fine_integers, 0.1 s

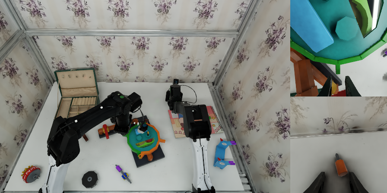R 643 -266 16, 86 -10 -50, -12 -99 0, 40. L 306 29 100, 0 2 -100, -98 17 1, 21. Camera -113 -62 867, 65 -1 -76, 0 -100 2
64266,-26649,1564,26695,-1638,15315,3976,30598,2915,10030,-20107,23965,310,2124

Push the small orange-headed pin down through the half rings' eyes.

64321,-26770,1450,26729,-1669,15247,4044,30620,2915,10053,-20100,23957,298,2140
